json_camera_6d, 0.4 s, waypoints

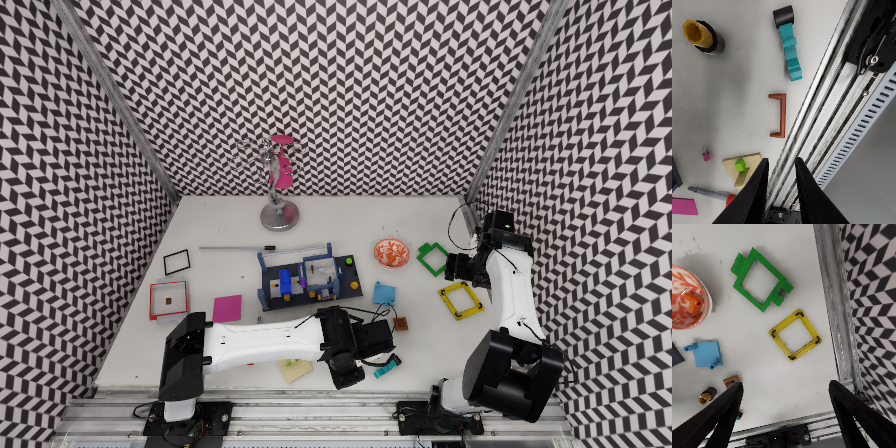R 344 144 801, 8 42 90, 97 19 -18, 90. L 21 343 725, 8 61 79, 32 73 -60, 27. Camera 880, -1 -63 -77
{"right": {"position": [0.344, 0.144, 0.801], "rotation": [0.248, -0.888, 0.388, 0.965, 0.192, -0.177], "gripper": 0.090}, "left": {"position": [0.021, 0.343, 0.725], "rotation": [0.943, -0.300, 0.145, 0.324, 0.729, -0.602], "gripper": 0.027}}

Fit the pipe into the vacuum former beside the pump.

{"right": {"position": [0.344, 0.144, 0.801], "rotation": [0.247, -0.888, 0.388, 0.965, 0.192, -0.177], "gripper": 0.090}, "left": {"position": [0.012, 0.365, 0.746], "rotation": [0.955, -0.232, 0.184, 0.296, 0.743, -0.600], "gripper": 0.026}}
